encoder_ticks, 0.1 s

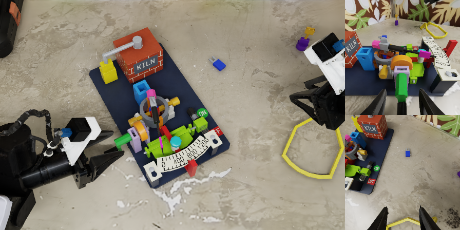R joints -8 75 53 -31 -33 -35, 339 -250 162, 56 48 -67, 64 -77 -1, 46. L joints -13 90 14 53 47 17, 274 115 79, 45 -85 -27, -89 -47 1, 45. Camera 11 17 709, 46 -3 -89, -3 -100 2
1961,2898,2656,1691,1673,1648,46,1906,3074,2206,2656,2579,2243,45

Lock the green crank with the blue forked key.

1995,2963,2664,1815,1707,1695,46,1945,2967,2203,2514,2630,2276,46
